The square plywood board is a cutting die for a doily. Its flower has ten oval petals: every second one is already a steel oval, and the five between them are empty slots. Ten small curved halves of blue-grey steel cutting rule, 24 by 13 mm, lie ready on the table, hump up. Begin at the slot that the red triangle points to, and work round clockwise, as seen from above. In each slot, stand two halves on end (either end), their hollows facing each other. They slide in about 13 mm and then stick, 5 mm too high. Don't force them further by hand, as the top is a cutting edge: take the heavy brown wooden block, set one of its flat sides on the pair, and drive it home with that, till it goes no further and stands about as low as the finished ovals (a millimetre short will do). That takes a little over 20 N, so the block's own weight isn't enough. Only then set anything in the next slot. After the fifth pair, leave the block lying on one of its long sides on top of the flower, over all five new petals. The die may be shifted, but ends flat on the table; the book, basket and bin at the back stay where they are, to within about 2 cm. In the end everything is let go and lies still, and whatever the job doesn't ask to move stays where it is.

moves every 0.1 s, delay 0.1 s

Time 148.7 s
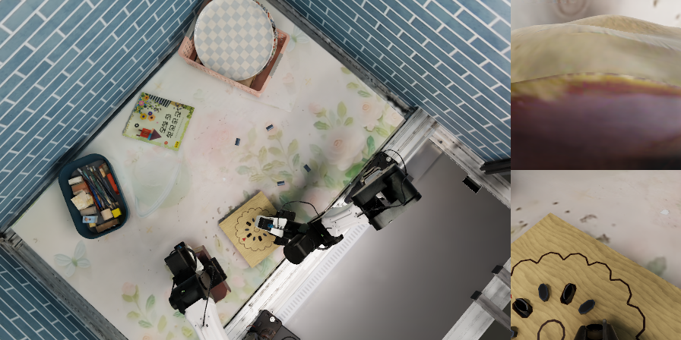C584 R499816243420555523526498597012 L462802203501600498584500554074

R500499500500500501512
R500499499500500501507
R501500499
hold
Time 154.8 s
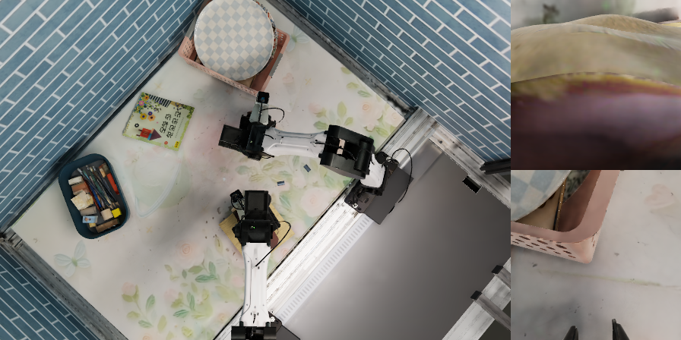C584 R500812328506573568598507484024 L500804239500600502585500552074

R504503504501503497500 L503500511501497501490
R504503504502502497500 L498502506500497501490
R504504504502502497500 L498503504499497501490
R503503504502502497500 L498504504499498501490
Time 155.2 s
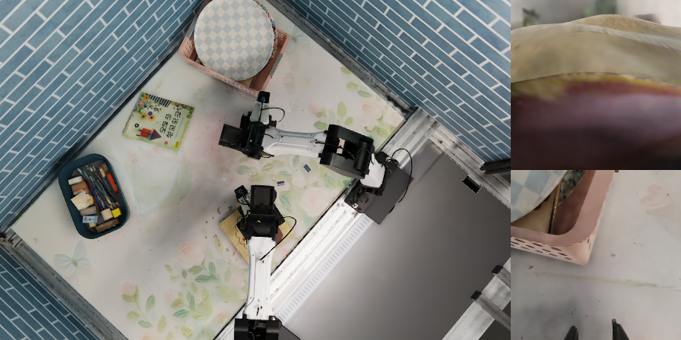C584 R500812328507573568598506483024 L502805242500600501585500553074

R503501504502502497500 L498504504499498501490
R502499503 L497508503498498502490
R501498502 L497511502497498502490
L497519498494498502490
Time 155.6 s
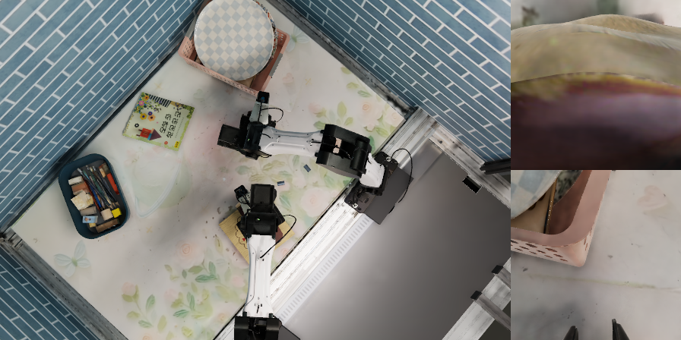C584 R501813329510572569598504482024 L502805242500600500584501554074

L496526493492498502490
L496534488489499502490
L496541483487499502490
L496544481485499502490
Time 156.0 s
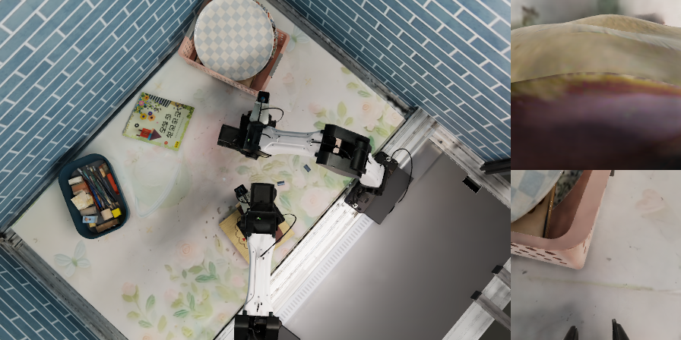C584 R501812329510571570598504482024 L502805242500600499584501554074

L496547479484499502490
L496549477483499502490
L496552474482499502490
L496554472481499503490
L496556471480499503490
L495558469479499503490
L494561467479499503490
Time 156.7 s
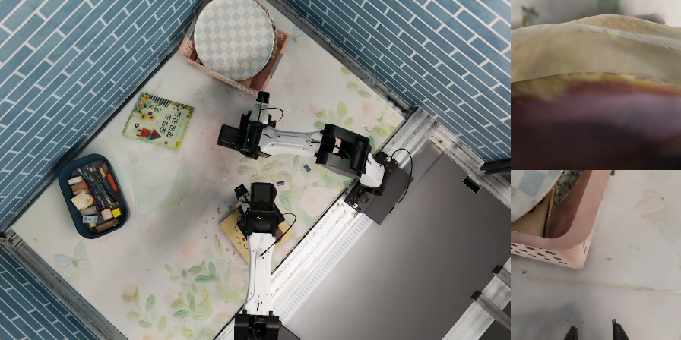C584 R501812329510571569598504482024 L502806242499600498584501554074

L494562465478499503490
L495561465478499503490
L495563464477499503490
L495563464477499503490
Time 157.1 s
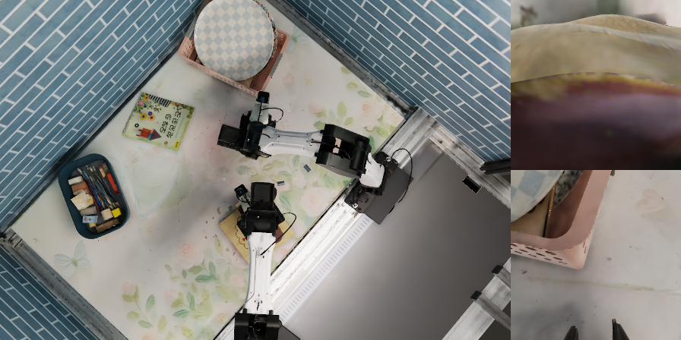C584 R501812329510571569598504482024 L502806242499600498584502554074

L495562464477499503490
L495562464477499503490
L495562464477499503490
L494562465478499503490
L494562464478499503490
L495562464478499503490
L495561465478499503490
L495560465478499503490
L495549472482499502490
L495542478486499502490
L496536482488499502490
L497533484489499502490
L497529487491499502490
L496525490493499502490
L496522492494499502490
L496519493495499502490
L497517494495499502490
L497514496496499502490
L496512497497499502490
L496509500499498501490
L496509500
L497510500
L498510499
L498510499
L497510499
L497510498
L498509498
L498509498
L498509498
L498509498
L498509498
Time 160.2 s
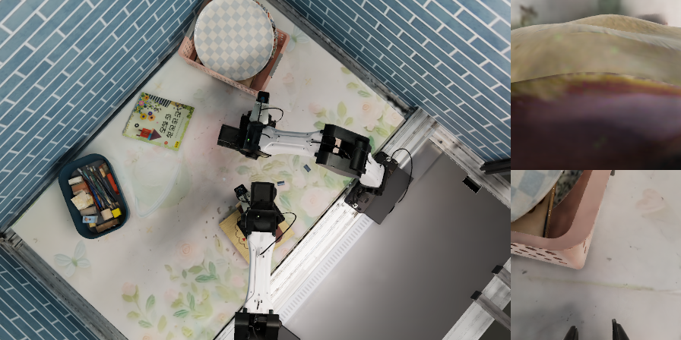C584 R501812329510571569598504482024 L502806242499600498584502554074

L498509498
L498509498
L498508498
L498509498
L498509498
L498515494496500502490
L498522491493500502490
L497529486490500502490
L497536481487500502490
L497539479486501502490
L497542477485501502490
L497544475484501502490
L497545475483501502490
L497547474482501502490
L496549472481501502490
L496551470480501502490
L496553468479501502490
L496554467479501502490
L496555465478501502490
L496554466478501502490
L496554466479501502490
L497540476485501502490
L497525487491501502490
L498514494495501502490
L498504501499500501490
L498506498
L498507498
L498507498
L498507498
L498507498
L498507498
L498507498
L498507498
L498507498
L498507498
L498507498
L498507498
L498507498
L498514494495501502490
L498520491493501502490
L497528486490501502490
L497535481487501502490
L497538479486501502490
L497541477484501502490
L497543475483501502490
L497545474483501502490
L497548472481501502490
L496549472481501502490
L496551470480501502490
L496553468479501502490
L496554467479501502490
L496555465478501502490
L496554466478501502490
L496554466479501502490
L497540476485501502490
L497525487491501502490
L498514494495501501490
L498504500499501501490
L498506498
L498507498
L498507498
L498507498
L498507498
L498507498
L498507498
L498507498
L498507498
L498507498
L498507498
L498507498
L498507498
L498500500500501501490
L498493502502501501490
L498487502504501501490
L498481502506501501490
L498482502506501501490
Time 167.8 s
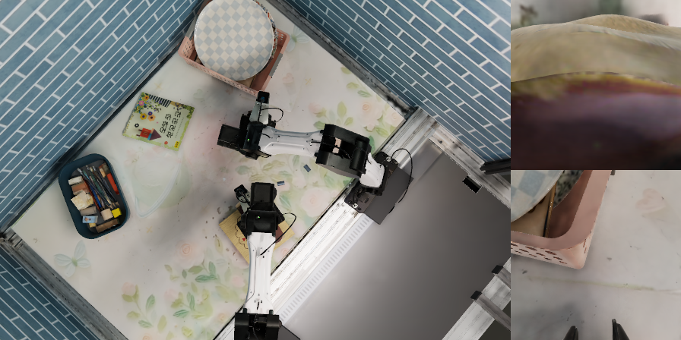C584 R501813329510571569598504482024 L502807242499600498584501555074

L498482502505501501490
L498482502505501501490
L498482502505501501490
L498482502505501501490
L498482502505501501490
L498482502505501501490
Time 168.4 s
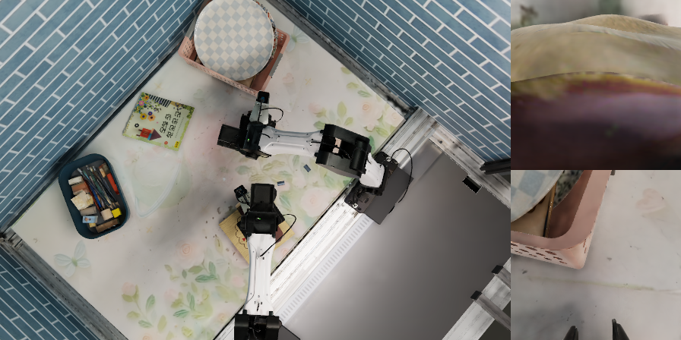C584 R501813329510571569598504482024 L502807242500600499584501555074

L498483503504501501490
L499483504504501501490
L500485503504500500490
L502487503503500499490
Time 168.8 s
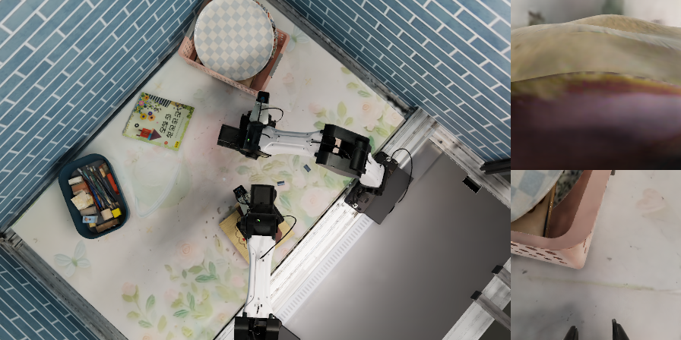C584 R501813329510571569598504482024 L501805242498600501584501555074

L502491503
L502495503
L502498503
L502500503
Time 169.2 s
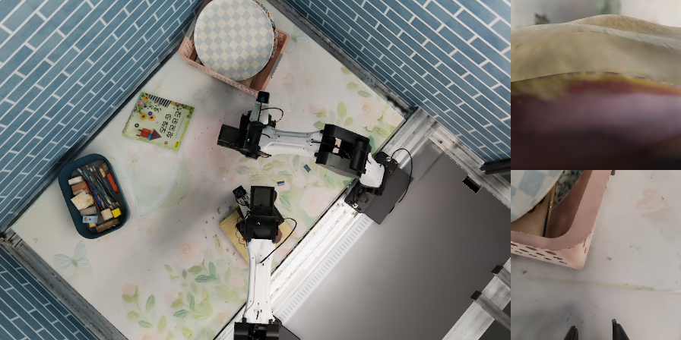C584 R501813329510571569598504482024 L501802242498600503584500555074

L502501503
L502501502
L502501502
L501502501
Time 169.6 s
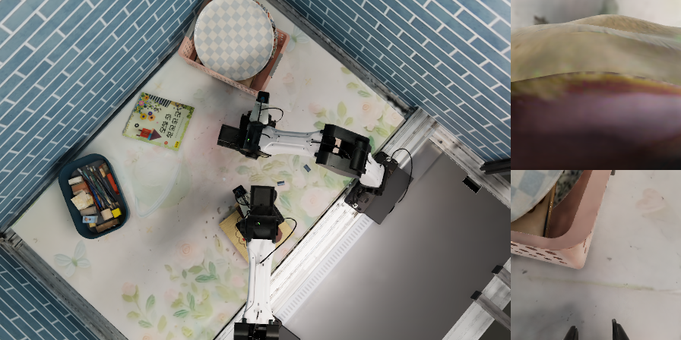C584 R501813329510571569598504482024 L501802243498600504584500555074

L501502501
L500502501
L500502500
L500502500
hold
L500502500
L500502500
hold
R496497494500500501500 L490502489
R492493489499500502500 L479502478
R491492487 L474502471
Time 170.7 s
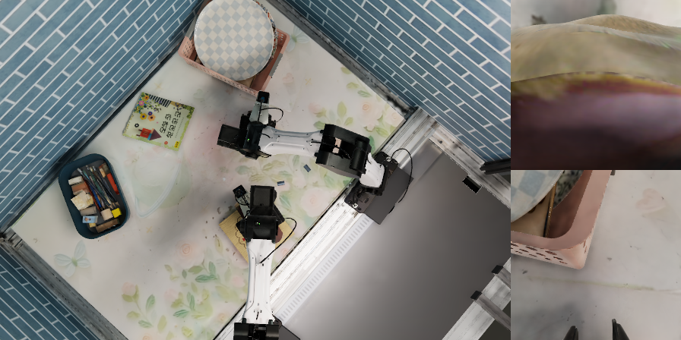C584 R500812329510571569598504481024 L501802242499600504584499555074

R484494477 L469499464498501501490
R481498469 L469495463
R479502463 L470496463499503500490
R481503461 L470498463499503500490
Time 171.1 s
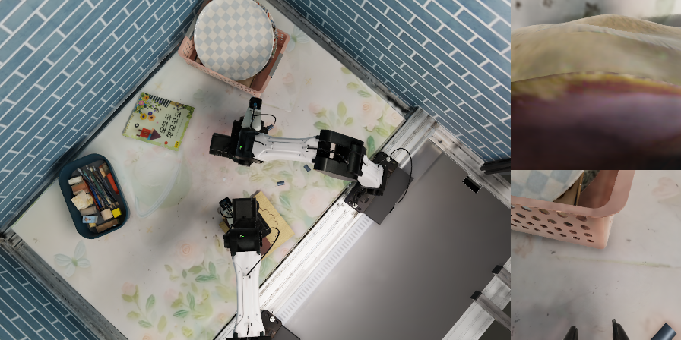C584 R493810322507572569598507483024 L491802233499600502582499557074

R484502462499503499500 L471501463498503500490
R484501463500504499500 L473502462498503500490
R493501475500504499500 L483503471498504500490
R495509477500503496500 L482503470498504499490
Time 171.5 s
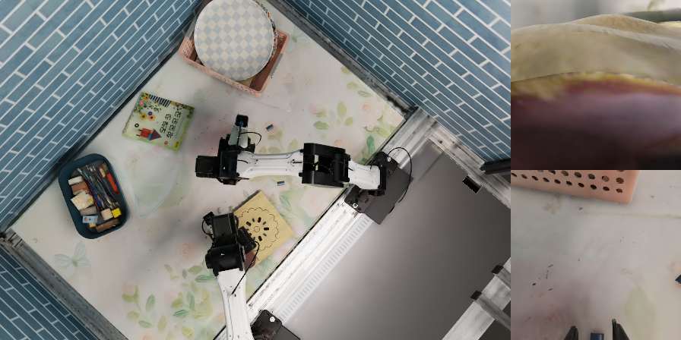C584 R483810310505572569598509484024 L481801223499600502582500558074

R498517479500503494500 L479504469498504499490
R493523477500502494500 L476505464498504499490
R498518483500501494500 L471504460497503500490
R504509489500501495500 L473504459497504500490
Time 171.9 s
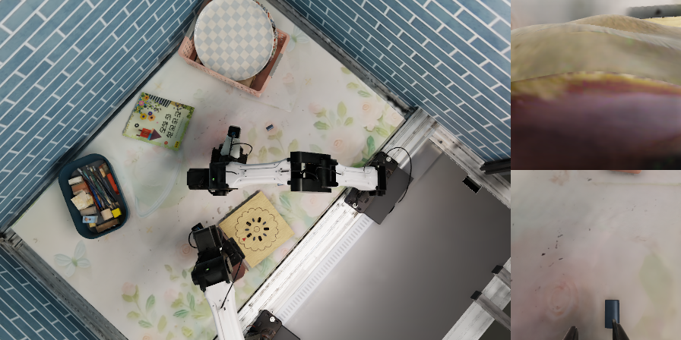C584 R479815303507572569598507483024 L473801216500600503582498558074

R507500496500502497500 L476505462497505500490
R506496499 L485506470496505499490
R506498500 L489506474496505499490
R506498500 L492507477496505498490
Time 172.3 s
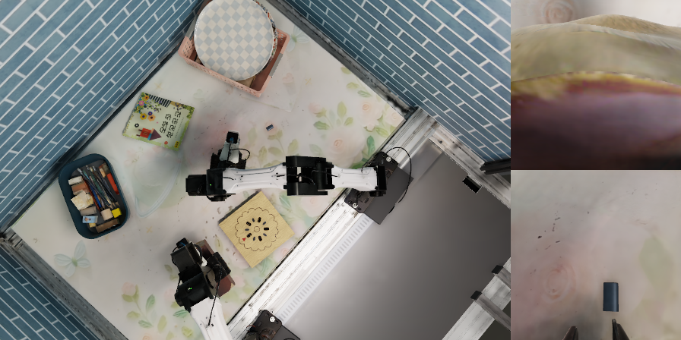C584 R479817301508572569598506483024 L464800206499600502581500558074

R505499500 L493507477497504498490
R503499500 L493506478497503498490
L496506481497503499490
L498506484497503499490
